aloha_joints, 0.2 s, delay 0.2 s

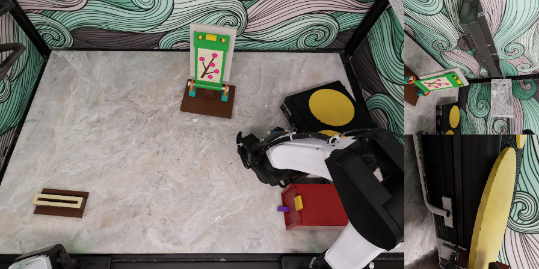R joints 31 107 50 -55 61 23, 267 -318 67, 30 -84 -45, 17 -42 89, 25. L joints 16 69 92 -46 45 -58, 321 270 453, 82 -51 -26, 8 -35 93, 73. Camera 11 -5 708, 47 -1 -88, 0 -100 1
[0.285, 1.200, 1.597, -0.797, 0.792, -1.020, 0.77, 0.545, 1.862, 0.870, -0.955, 1.058, 0.409, 0.26]

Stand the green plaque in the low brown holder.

[0.285, 1.200, 1.597, -0.797, 0.792, -1.020, 0.78, 0.539, 1.863, 0.870, -0.899, 1.091, 0.372, 0.16]
